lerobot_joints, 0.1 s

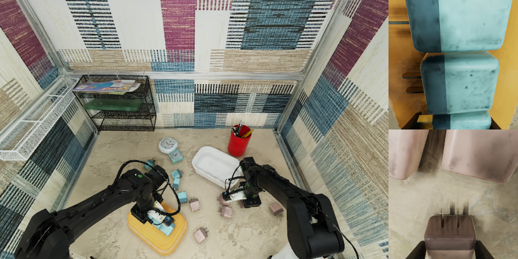R joints 9 95 58 -52 0 -86, 275 -266 28, 0 -1 -100, 100 7 0, 48. L joints -37 90 66 -67 0 88, 212 146 87, -2 1 -100, -82 57 2, 61. Camera -44 -18 840, 69 -2 -73, -2 -100 1
{"right_j1.pos": 8.8, "right_j2.pos": 95.5, "right_j3.pos": 58.1, "right_j4.pos": -52.2, "right_j5.pos": 0.3, "right_j6.pos": -85.9, "right_grip.pos": 53, "left_j1.pos": -36.6, "left_j2.pos": 89.9, "left_j3.pos": 65.9, "left_j4.pos": -66.6, "left_j5.pos": -0.2, "left_j6.pos": 87.8, "left_grip.pos": 66}

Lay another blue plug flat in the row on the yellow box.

{"right_j1.pos": 8.8, "right_j2.pos": 95.5, "right_j3.pos": 58.1, "right_j4.pos": -52.2, "right_j5.pos": 0.3, "right_j6.pos": -85.9, "right_grip.pos": 5, "left_j1.pos": -36.7, "left_j2.pos": 89.8, "left_j3.pos": 65.5, "left_j4.pos": -65.9, "left_j5.pos": -0.5, "left_j6.pos": 87.7, "left_grip.pos": 81}
